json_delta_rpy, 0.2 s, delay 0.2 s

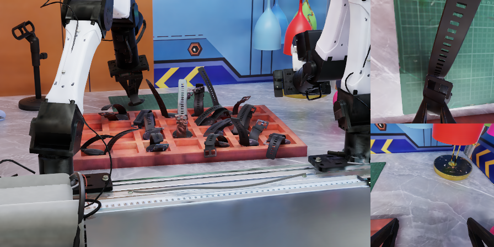R 374 -317 82, 91 -15 -40, -14 -99 4, 96. L 504 96 58, 31 -14 -94, -4 -99 14, 19. Camera -1071 299 471, 93 -21 -30, -22 -98 0

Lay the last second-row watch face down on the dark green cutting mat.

{"left": {"position": {"x": 0.0, "y": -0.1, "z": -0.3}, "rotation": {"roll": -0.1, "pitch": -0.1, "yaw": 0.0}, "grip": 0.14}}
